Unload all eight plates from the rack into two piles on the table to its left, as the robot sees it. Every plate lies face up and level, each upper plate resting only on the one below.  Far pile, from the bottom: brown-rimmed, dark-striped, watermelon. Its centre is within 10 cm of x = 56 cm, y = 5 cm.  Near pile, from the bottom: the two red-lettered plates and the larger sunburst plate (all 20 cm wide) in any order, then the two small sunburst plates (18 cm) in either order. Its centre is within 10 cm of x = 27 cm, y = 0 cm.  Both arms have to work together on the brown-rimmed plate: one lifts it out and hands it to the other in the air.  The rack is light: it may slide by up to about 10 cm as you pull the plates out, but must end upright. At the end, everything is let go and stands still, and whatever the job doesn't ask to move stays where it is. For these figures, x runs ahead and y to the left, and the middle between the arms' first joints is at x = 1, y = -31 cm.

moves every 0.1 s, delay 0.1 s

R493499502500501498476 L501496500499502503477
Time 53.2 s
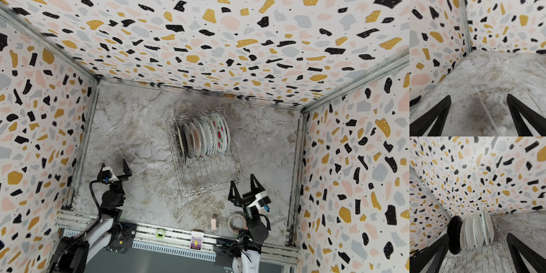C583 R537710234477494597587544523094 L391754250478522595598506521094

R486498503499501496476 L502492500499503506477
R469496507498504491462 L505483500497507514461
R459491511498507486474 L508476501496511520473
R447486515499510481482 L510471502494516528481
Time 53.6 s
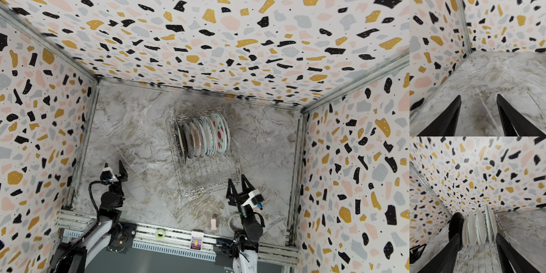C583 R525711235473499596588540525045 L392749250481521596598514516046

R445487518498515478495 L511472502492519534495
R445497522496518475500 L512477501490520538500
R447504523495521474500 L514482500488521540500
R451507523496522473500 L514484499488522540500
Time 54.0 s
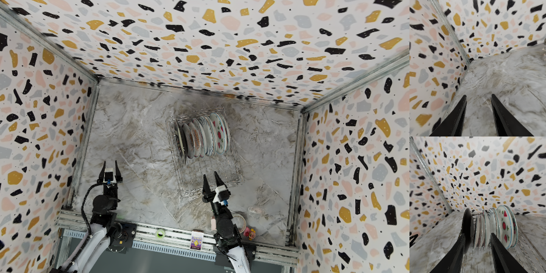C583 R501709239475505597595522524041 L394738250490518598592539502041

R450506522498521474500 L513483498489523540500
R456505519499520476500 L513482497491524540500
R460505517499518478500 L514482497492525540500
R475503512499515483500 L515482496493525540500
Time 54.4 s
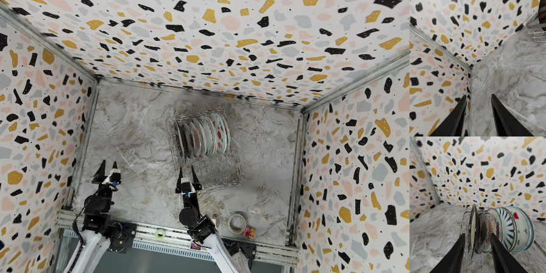C583 R477714246490514599599495511041 L397729251503524597567572480041

R486500509500512487500 L515480496493525539500
R499499505500509492500 L515477495495525539500
R503497503501507495500 L514476495496525539500
R504496502501505497500 L513479494496523536500
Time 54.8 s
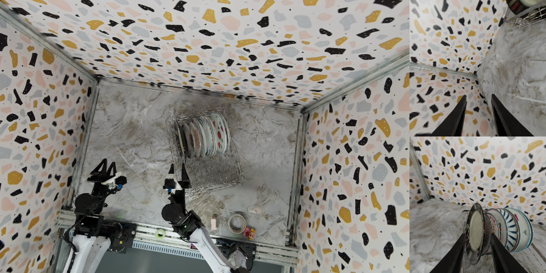C583 R473715247498515599599485504041 L399722251513531594535587467041

R502496502501504499500 L512483494496521534500
R500496502 L509490494496517526500
R500496502 L507494495496514520500
R499497502 L505499495497509513500
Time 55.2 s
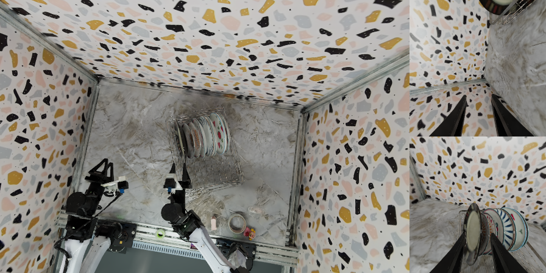C583 R474715248502514599599484500041 L402715250520538590499592461041

L503499497498506508500
L502499497499503504500
L502496499500503502500
L502494499
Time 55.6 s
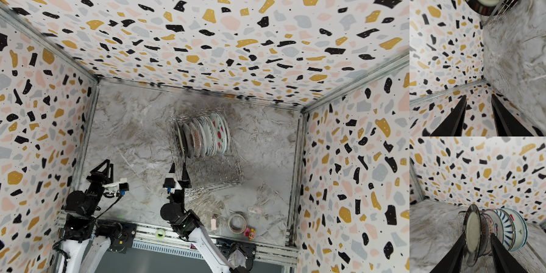C583 R474714248503514599599484499041 L403716249521542588492591459041

L502493500
L501494500
L500496500
hold
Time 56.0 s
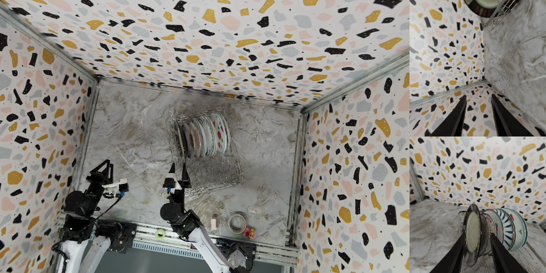C583 R474714248503514599599484499041 L403715249522541588490591460041

hold
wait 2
R501503505
R502507510
R505515521
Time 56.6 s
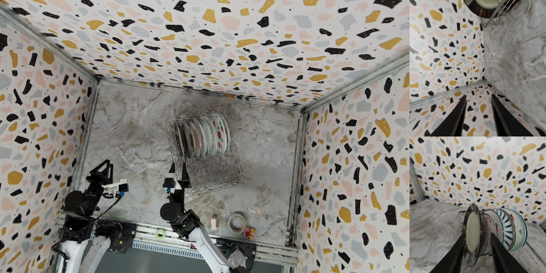C583 R474715248503514599599483500041 L403715249523541588490591460041

R508520530500499502500
R511521537501499504500
R510519538502499505500
R505514532503498505500
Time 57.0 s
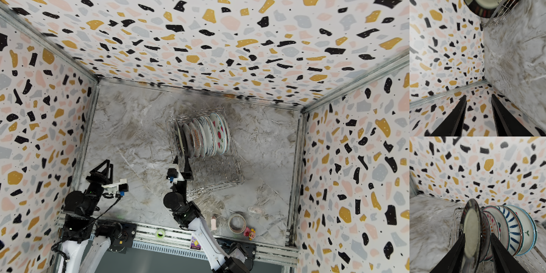C583 R476724257504517598598481499041 L403715249523541588490591460041

R501510528504497505500
R500505520504498504500
R500501516504498504500
R501496510504499503500
